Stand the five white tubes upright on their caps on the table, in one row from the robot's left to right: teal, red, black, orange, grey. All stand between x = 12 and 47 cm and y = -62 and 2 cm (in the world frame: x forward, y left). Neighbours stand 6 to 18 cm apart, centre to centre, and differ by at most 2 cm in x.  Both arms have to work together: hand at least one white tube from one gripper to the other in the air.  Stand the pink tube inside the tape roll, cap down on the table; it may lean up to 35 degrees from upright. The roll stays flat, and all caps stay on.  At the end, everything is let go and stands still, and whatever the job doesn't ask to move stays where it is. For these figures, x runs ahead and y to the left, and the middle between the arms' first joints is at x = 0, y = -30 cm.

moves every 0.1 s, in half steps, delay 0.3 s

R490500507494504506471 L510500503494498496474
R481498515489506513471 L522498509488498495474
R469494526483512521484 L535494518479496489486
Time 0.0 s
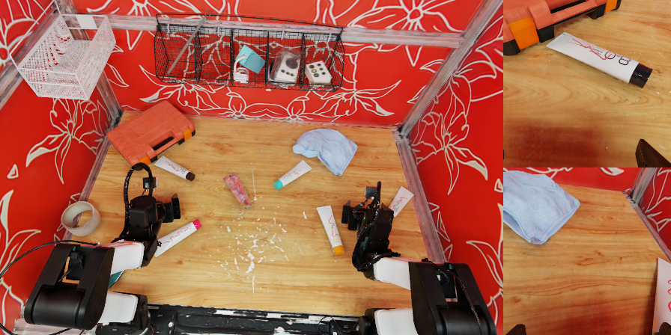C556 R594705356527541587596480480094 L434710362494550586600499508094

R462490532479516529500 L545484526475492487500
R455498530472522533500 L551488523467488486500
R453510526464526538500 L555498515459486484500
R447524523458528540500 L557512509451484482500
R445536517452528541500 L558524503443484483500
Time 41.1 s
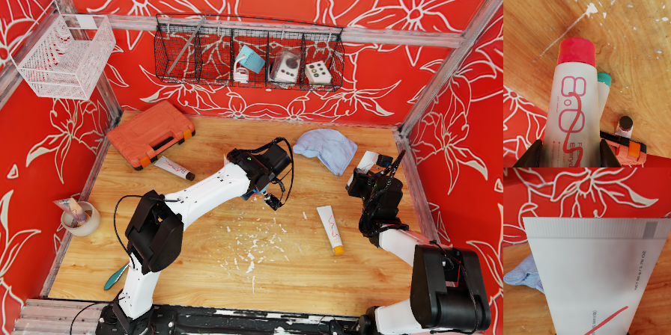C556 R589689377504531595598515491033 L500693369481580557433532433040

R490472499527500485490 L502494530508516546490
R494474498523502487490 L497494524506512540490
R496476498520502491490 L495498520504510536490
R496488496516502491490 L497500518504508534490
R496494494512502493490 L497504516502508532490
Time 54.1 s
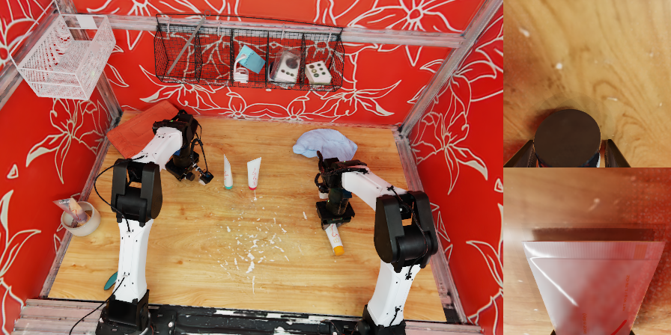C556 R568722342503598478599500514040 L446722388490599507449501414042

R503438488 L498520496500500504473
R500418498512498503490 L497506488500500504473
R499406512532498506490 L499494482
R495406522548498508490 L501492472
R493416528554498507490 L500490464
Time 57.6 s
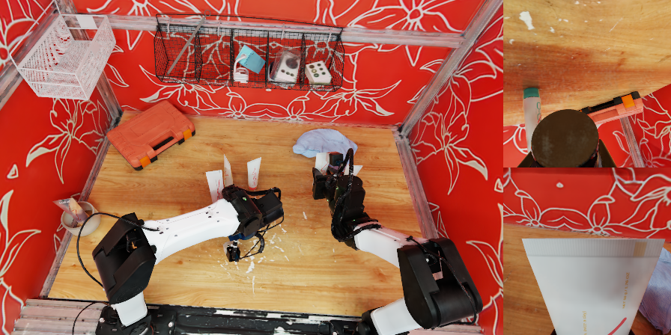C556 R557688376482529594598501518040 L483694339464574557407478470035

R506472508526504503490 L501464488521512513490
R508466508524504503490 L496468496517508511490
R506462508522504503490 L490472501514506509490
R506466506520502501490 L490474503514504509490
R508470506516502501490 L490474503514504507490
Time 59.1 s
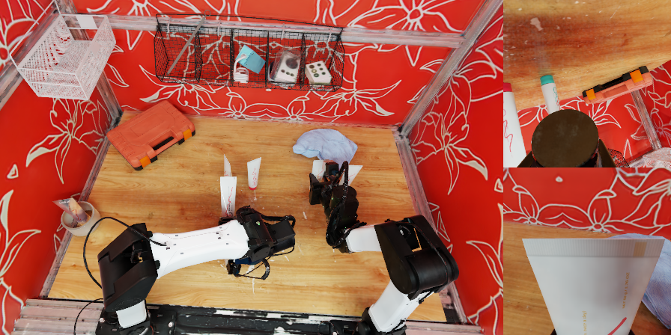C556 R557697378482525595598501518039 L487691333465563569406471480035

R504464506514502501490 L496490500
R502470504512502501490
R502480502506502502490
R502486502 L502504500
R502490500
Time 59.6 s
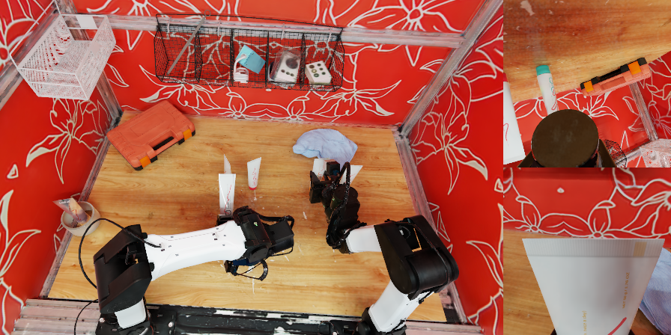C556 R557694378482520596598500518039 L486688334466560572407471479035

R502492500
R500492500
R500496500
hold
hold
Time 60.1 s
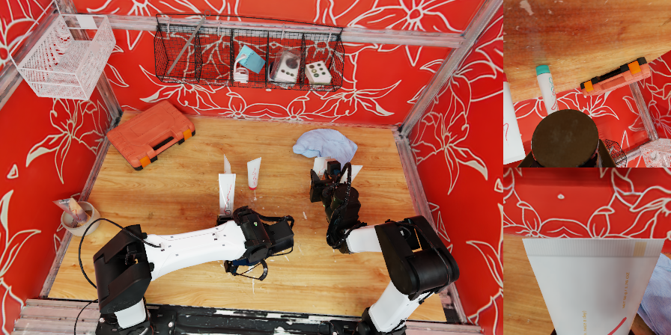C556 R557692378482517597598500518039 L486687334465560572407471480035

hold
hold
hold
hold
hold
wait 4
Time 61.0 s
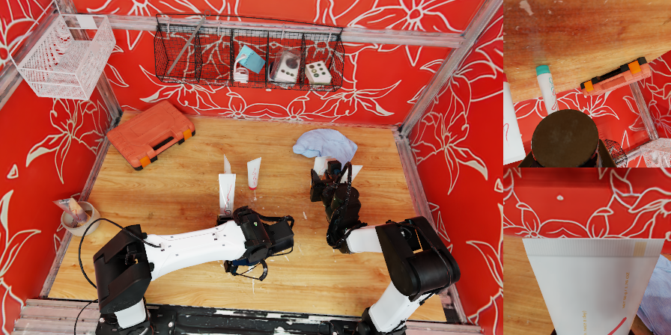C556 R557692378483517597598500518039 L486687334465560572407471480034

hold
hold
hold
hold
hold
R500506500
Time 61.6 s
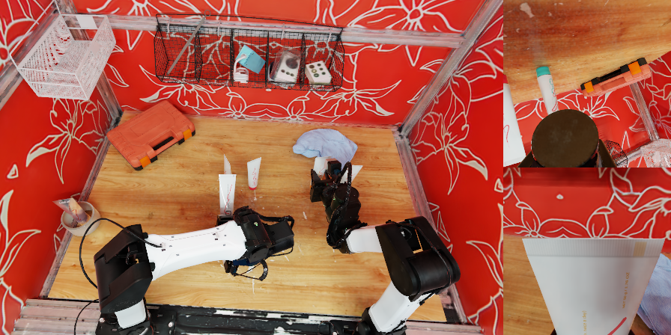C556 R557692378483518597598500518039 L486688334465561572407470480034

R500514500
R500524500
R500536500
R500546498
R500548496
R502536494
R502528494
R502524494500498500528
R502524494500498500528
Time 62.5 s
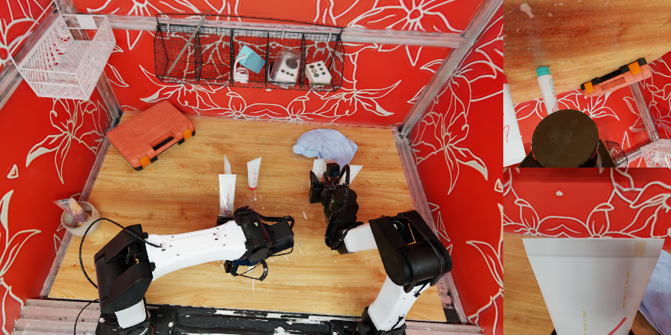C556 R557695379483517597598500518039 L486688334465561572407470480034

R500526492498498498523
R502532492494500498500
R503532482492500496500
R505524474492500496500
R508506456494500498500
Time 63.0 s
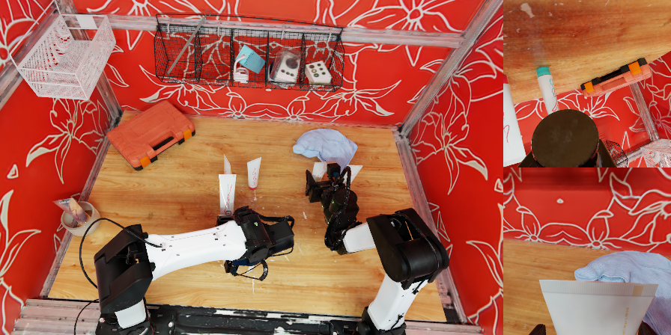C556 R557694379482513598598501518066 L486688334465561572407470480034

R509484441
R503460436494494502500
R497450438486492503500
R475458445476488505500
R455484446464484506500
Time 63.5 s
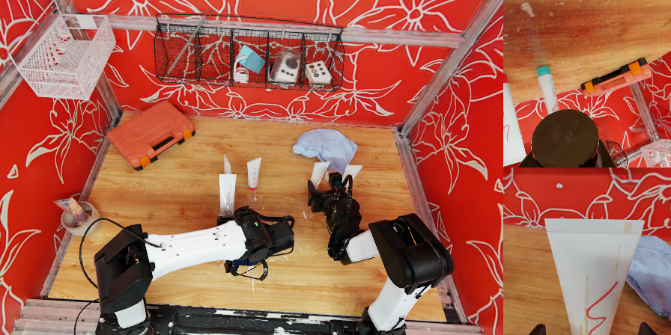C556 R559697371483518597598500518066 L486688334466561572407471480034

R429518452450480505500
R416526460444480503500
R432522471454486502500
R437516473456490500500
R436514471454494500500
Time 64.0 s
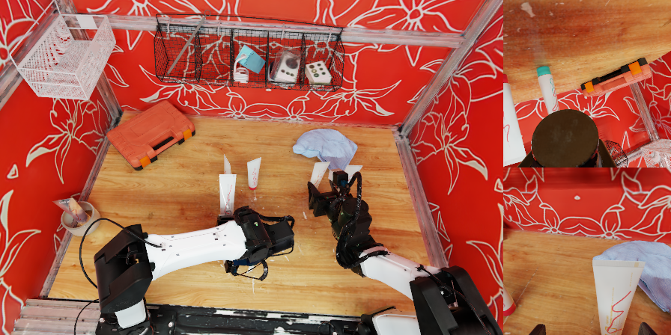C556 R552684362474524594597507525066 L486688334466561572407471480034

R433500473458494500500
R431490474460494500500
R434496471456496498500
R432504469454496494500
R430504468452496492500
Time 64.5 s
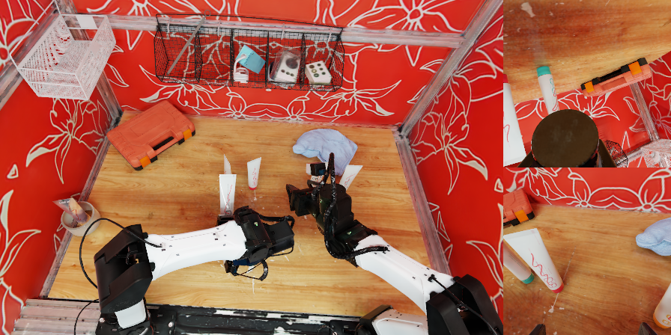C556 R536682359464543583593517532066 L486688334466561572407471480034

R432504461452498492500
R436502459451498490500
R440498455451498490500
R443496451449498489500
R449498449451498488500
